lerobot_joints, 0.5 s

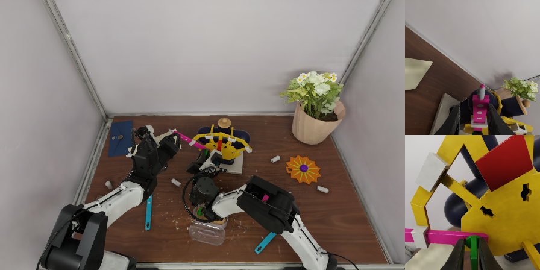R joints 58 134 72 77 68 15, 403 49 148, 99 -13 3, -10 -84 -53, 19. L joints -17 82 41 31 4 -55, 424 162 217, 91 -36 -19, -7 -59 81, 33. Camera -126 46 885, 65 1 -76, 0 -100 -2
{"right_j1.pos": 58.4, "right_j2.pos": 133.7, "right_j3.pos": 72.4, "right_j4.pos": 77.4, "right_j5.pos": 68.3, "right_j6.pos": 15.2, "right_grip.pos": 20, "left_j1.pos": -17.4, "left_j2.pos": 81.5, "left_j3.pos": 40.7, "left_j4.pos": 30.8, "left_j5.pos": 4.3, "left_j6.pos": -54.5, "left_grip.pos": 36}

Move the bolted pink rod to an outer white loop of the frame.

{"right_j1.pos": 59.7, "right_j2.pos": 133.1, "right_j3.pos": 71.3, "right_j4.pos": 78.4, "right_j5.pos": 71.4, "right_j6.pos": 13.6, "right_grip.pos": 21, "left_j1.pos": -17.2, "left_j2.pos": 79.4, "left_j3.pos": 39.1, "left_j4.pos": 32.2, "left_j5.pos": 4.0, "left_j6.pos": -54.8, "left_grip.pos": 35}
